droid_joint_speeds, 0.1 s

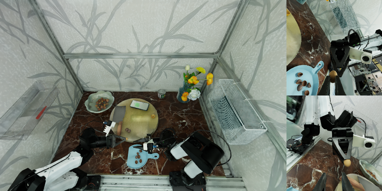R joints 37 89 12 81 -54 -25, 151 -13 182, -4 100 4, 88 2 48, 28. L joints -25 61 15 37 55 -50, 178 56 192, 12 -99 -11, -51 -16 85, 9. Camera -112 -62 888, 67 -1 -75, -3 -100 -2

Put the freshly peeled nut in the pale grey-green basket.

[0.09, -0.43, 0.10, -1.10, 0.47, -0.09, 0.64, 0.47, 0.31, 0.61, -1.18, 0.14, 1.01, 0.94]
